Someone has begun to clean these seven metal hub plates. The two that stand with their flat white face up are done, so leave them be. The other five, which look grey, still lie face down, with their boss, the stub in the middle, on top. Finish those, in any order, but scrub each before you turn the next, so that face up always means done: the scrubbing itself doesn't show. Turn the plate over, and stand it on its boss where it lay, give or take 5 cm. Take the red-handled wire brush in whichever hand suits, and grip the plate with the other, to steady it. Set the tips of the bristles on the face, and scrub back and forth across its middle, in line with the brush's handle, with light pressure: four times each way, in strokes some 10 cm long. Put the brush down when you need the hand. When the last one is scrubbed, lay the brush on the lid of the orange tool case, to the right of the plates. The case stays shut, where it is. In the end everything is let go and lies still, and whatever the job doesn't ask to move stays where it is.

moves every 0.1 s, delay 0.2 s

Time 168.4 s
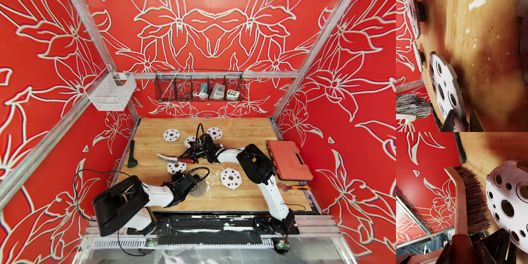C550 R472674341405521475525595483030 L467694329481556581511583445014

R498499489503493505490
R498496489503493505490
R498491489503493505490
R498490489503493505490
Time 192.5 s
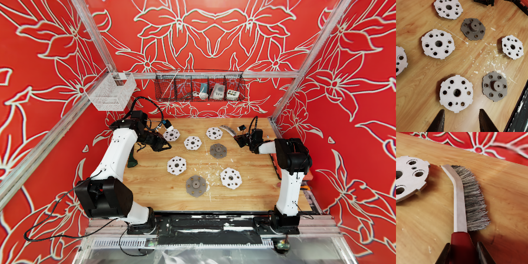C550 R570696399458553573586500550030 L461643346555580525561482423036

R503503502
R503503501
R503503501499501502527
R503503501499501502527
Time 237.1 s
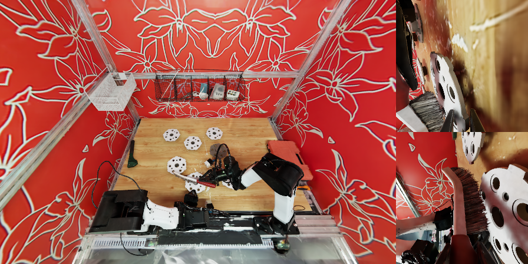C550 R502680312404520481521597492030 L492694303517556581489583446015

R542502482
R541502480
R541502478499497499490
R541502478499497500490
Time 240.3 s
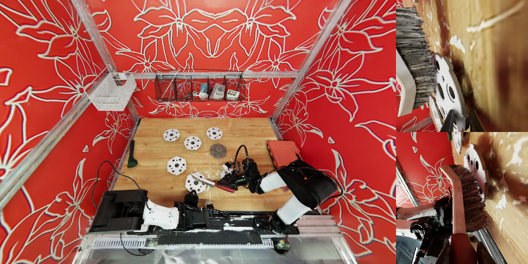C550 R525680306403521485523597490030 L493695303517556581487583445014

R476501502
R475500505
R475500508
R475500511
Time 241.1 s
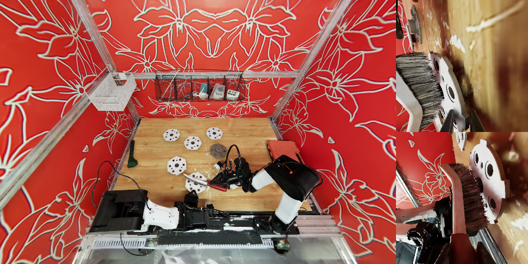C550 R514680307404520479522597490030 L492695303517556581487583445014

R476501512501504499490
R478501511501504499490
R481500510501503498490
R486501509501503498490
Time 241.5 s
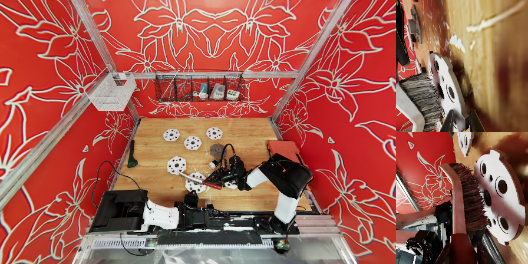C550 R508680310404520479522597490030 L492695303517556581487583445014

R487501508501503499490
R488501507501503499490
R486501508501503499490
R485501508501503499490
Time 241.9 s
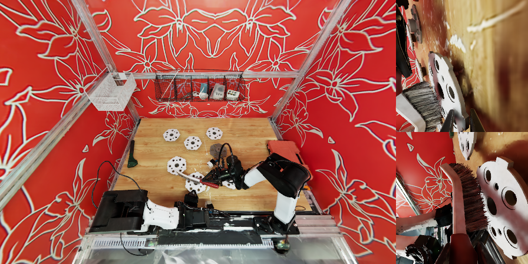C550 R505679311404520479523597489030 L492695303517556581488583445014

R486501508501503499490
R489501506
R492501505
R493501504
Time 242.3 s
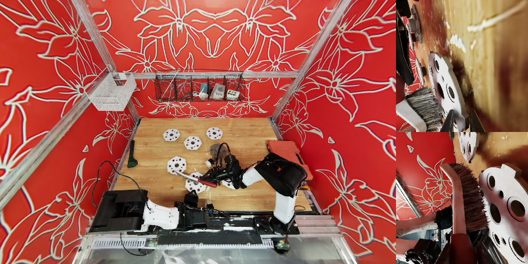C550 R502680312404520479523597489030 L492695303517556581488583445014

R494501504
R494501504
R494501504
R494501504
R494501504
R507501500
R520500495
R532501490
R540501485
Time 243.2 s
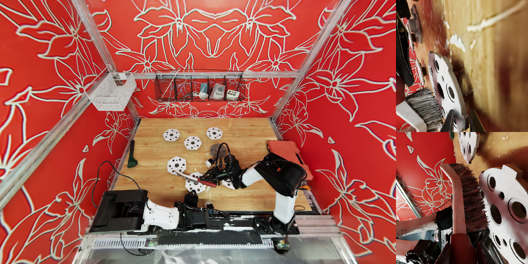C550 R503680312404520480523597489030 L492695303517556581487583445014

R541501483
R541501481
R541501479499497500490
R541501478499496500490
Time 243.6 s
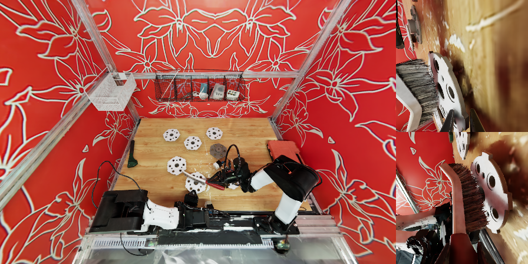C550 R514680309404521484523597490031 L492695303517556581486583446014

R520501485499496500490
R499501491499496500490
R484501498500496500490
R476500501499497500490
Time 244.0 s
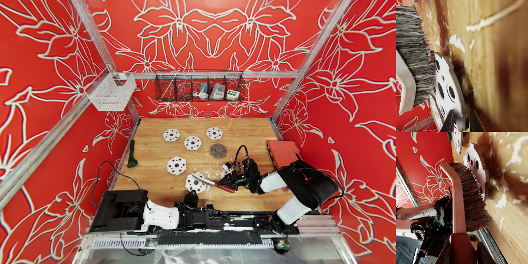C550 R525679306403521485523597489030 L492694303517556581486583446014

R473499505
R472499508
R472500511
R472500513501503498490
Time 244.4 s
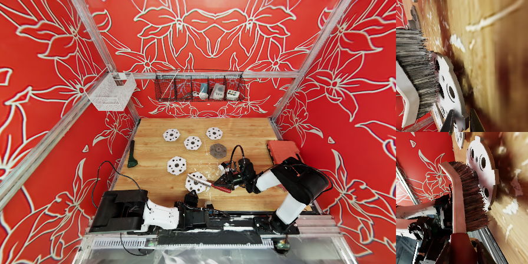C550 R520680306404520480522597490030 L492694303517556581486583446014

R472499514501503499490
R472499515501504498490
R471500515501504499490
R471500515501504499490
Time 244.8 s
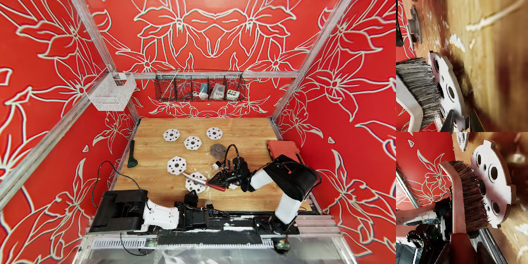C550 R512679308404520478522597490030 L492695303517556581486583446014

R472500514501504499490
R472500514501504499490
R493500506501504499490
R513501499501503499490
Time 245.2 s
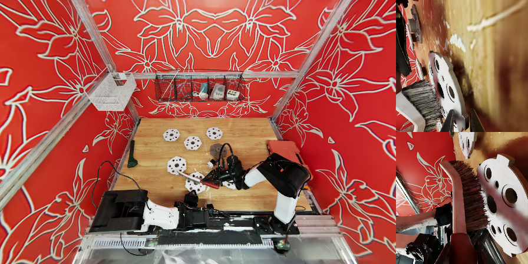C550 R505679311404520479523597489030 L492695303517556581487583445014

R530502492500503498490
R538501487
R542501485
R541501482
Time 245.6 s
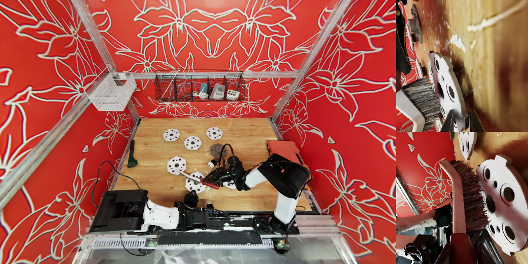C550 R508679310404521482523597490030 L492695303517556581487583445014

R541501480
R541502479
R520502485499497500490
R499502492498497500490
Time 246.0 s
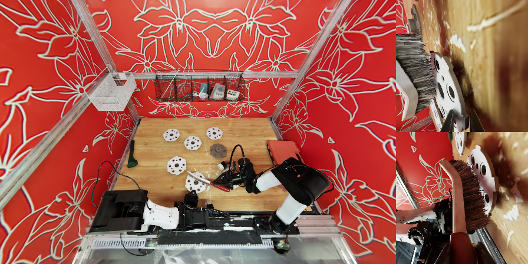C550 R521679307404521484523597490030 L492695303517556581487583445014

R484501498
R476500501
R473500505
R472500509
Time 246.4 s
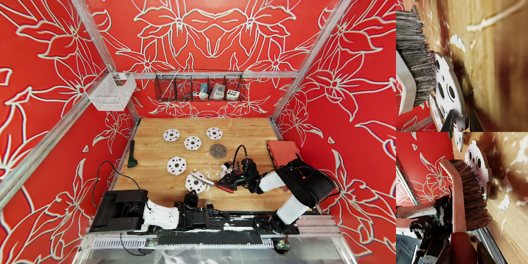C550 R523679306404520482522597490030 L492694303517556581486583446014

R473500512
R472500513500503498490
R472500514501504498490
R472500515501504498490
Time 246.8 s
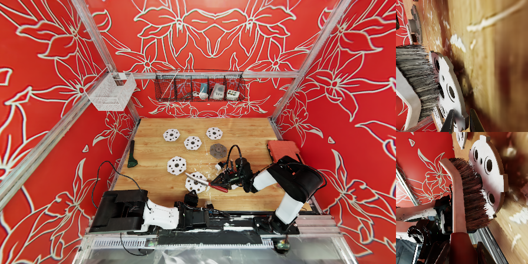C550 R516679307404520478522597490030 L492695303517556581487583446014

R472500516501504499490
R472500516500504499490
R472500515500504499490
R472500514501504499490
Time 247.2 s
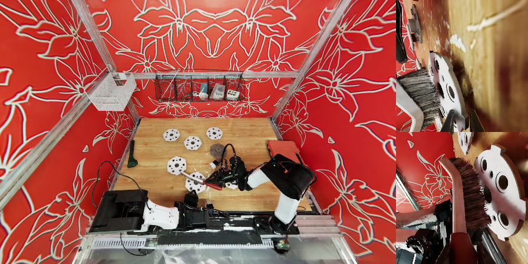C550 R508679309404520478522597490030 L492695303517556581487583445014

R479487511501504499490
R487477508501504499490
R493470506501503499490
R494472505502502500490
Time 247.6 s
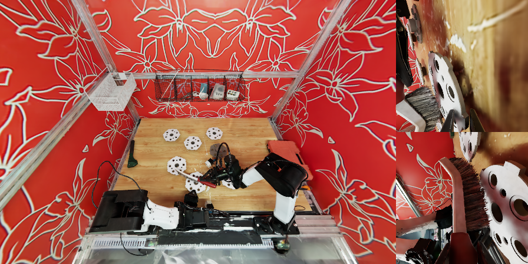C550 R502679312404521479524596488030 L492695303517556581488583445014

R494458505504501503490 L499488494500500501523
R493444504506499505490 L498476489500500500523
R493446504508499506490 L499475492501499499513
R492451503510497509490 L503476498504498496500
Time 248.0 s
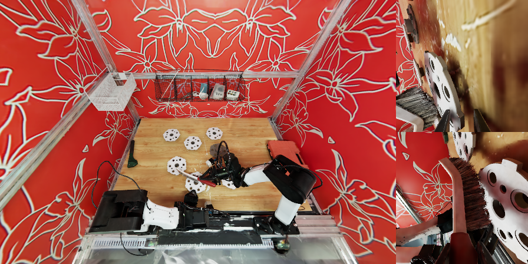C550 R502676312405527482530593480030 L491695301516559579484581443029

R490459503512496511490 L502484503505497496500
R490460503513495512490 L502486505505497496500
R489457504515495514490 L506485505506497494500
R488457504516495514490 L507484505506497493500
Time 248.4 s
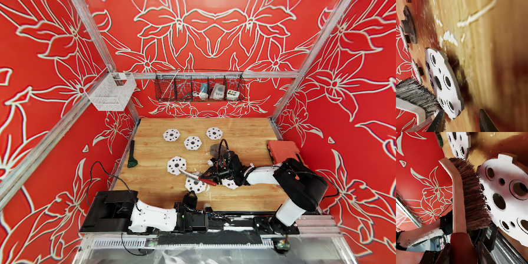C550 R503674312407531483535590474030 L490693299515562577481578441036

R489459504515495514490 L508484505506498493500
R491465502514495513490 L507486505506498494500
R493475501511496510490 L504490504505499496500
R496485500508497507490 L503494503503499498500
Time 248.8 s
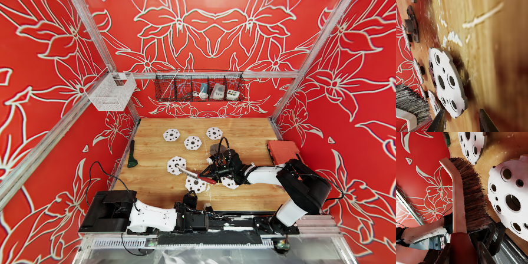C550 R502669313405528483531593479030 L491691299516560578484580442036

R497490500506498505490 L502497501
R498493501504499503490 L502498500
R499496502
R499498502
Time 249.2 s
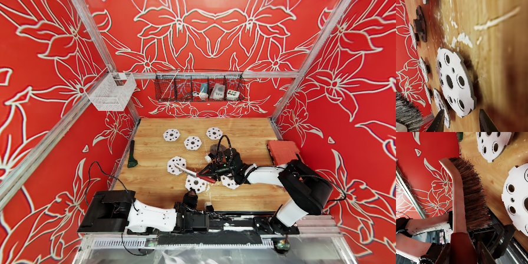C550 R501665313404523482526596487030 L491689300516557581487582445036

hold
hold
hold
hold
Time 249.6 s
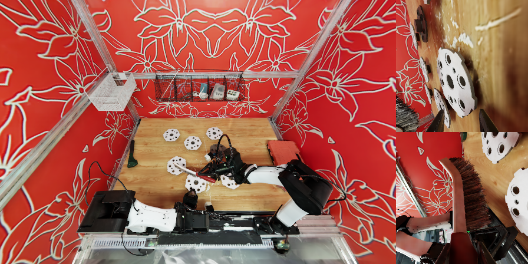C550 R500663313404522482524596489030 L492689300516557581487582445036

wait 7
R504502502502502499490 L500496498
R508503504504503499490 L500491497
R517504508510506498490 L498478493
R526508512515509496490 L494468491
R535514516519513494490 L493466498496499501500
R539518518521514493490 L490468507492499500500
R540521521521514492490 L491478521487499498500
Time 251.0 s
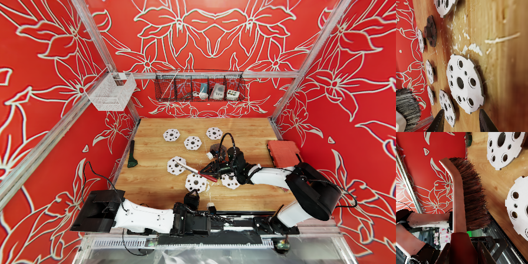C550 R504661315403523488523597500030 L495680297522556580492582444036

R539521523522514491490 L496485529482502497500
R538521528522513490490 L505491530480505496500
R537522530521512488490 L514491527479509493500
R529520524515509490490 L519494515483511493500
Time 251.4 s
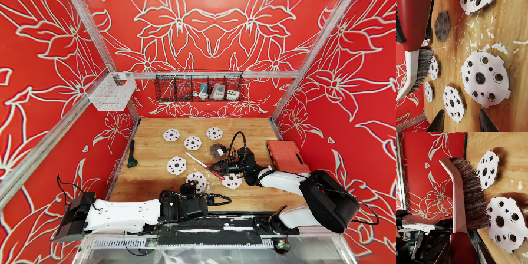C550 R515663322404527507528594519030 L492670306521563575504576435036

R528521523514508489490 L521493514483511490500
R529521525515508489490 L522493516482511489500
R527519522513507490490 L519494516484509490500
R528520527513508489490 L519492517485509489500
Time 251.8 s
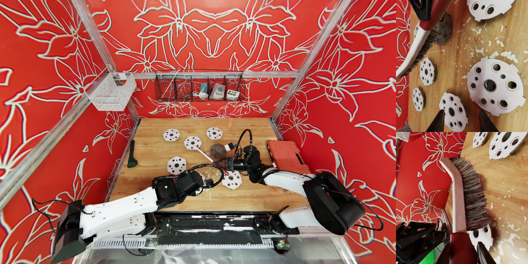C550 R523665331408532522538586533030 L494666314528573563510563423036

R528522529513507488490 L520492516484509489500
R526522529511507488490 L519492515484508489500
R526521534511507487490 L516492516484508489500
R525519536511506487490 L515494513483508489500
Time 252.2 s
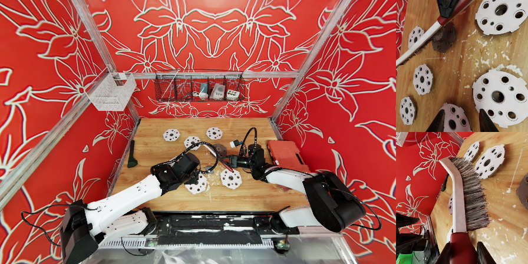C550 R531668339413535534548577543030 L497662323537577553517550415036

R526520539511506487490 L514494514482508489500
R527523540510507486490 L515494514482507489500
R527524540510507486490 L514494513482508489500
R527524540510507485490 L514494513482507488500
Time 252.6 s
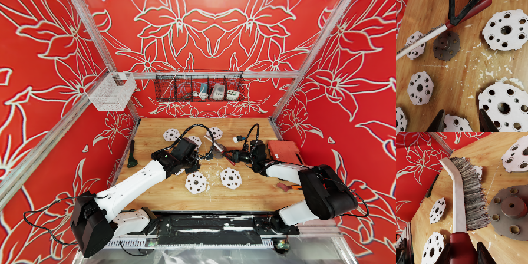C550 R538671351419539544558564550030 L500657332546578542521536409036

R521520528507505489490 L511498505486507491500
R521519528506505489490 L511498505486507491500
R521520531506505488490 L511497507484507490500
R525522539507506487490 L512493515483506489500
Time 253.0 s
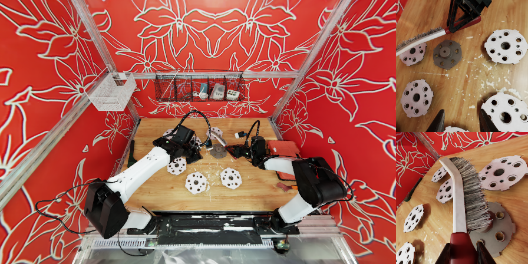C550 R544674362426542553567551553030 L503654338554578532523522405036

R521521530505505490490 L508497509486505491500
R521523529503505489490 L508498505486505491500
R520523531503505488490 L509496505484505490500
R522523540504505487490 L510493514483505488500
